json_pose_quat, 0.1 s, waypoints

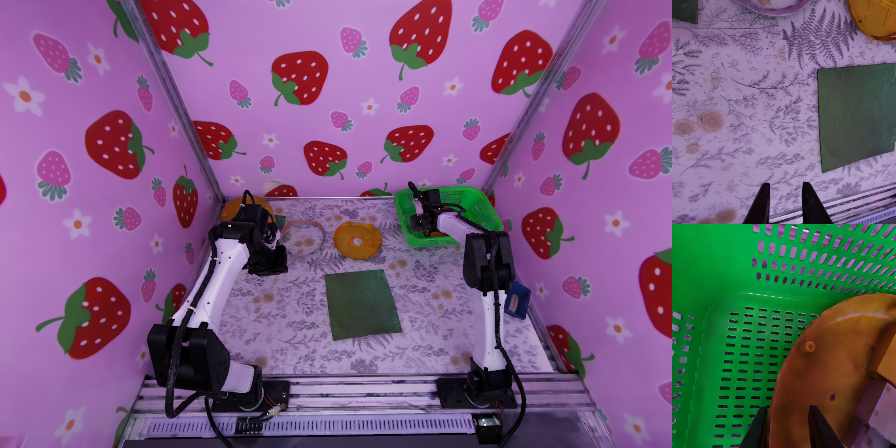R 584 -267 40, 60 -6 -80, 14 -97 18, 27. L 286 231 186, 19 -28 -94, 0 -96 29, 21. Camera -118 77 874, 64 -1 -77, -1 -100 0
{"right": {"position": [0.584, -0.267, 0.040], "rotation": [0.066, 0.943, 0.096, 0.312], "gripper": 0.027}, "left": {"position": [0.286, 0.231, 0.186], "rotation": [0.146, 0.985, 0.014, 0.094], "gripper": 0.021}}

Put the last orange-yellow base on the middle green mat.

{"right": {"position": [0.584, -0.281, 0.039], "rotation": [0.135, 0.932, 0.115, 0.315], "gripper": 0.019}, "left": {"position": [0.287, 0.231, 0.186], "gripper": 0.020}}
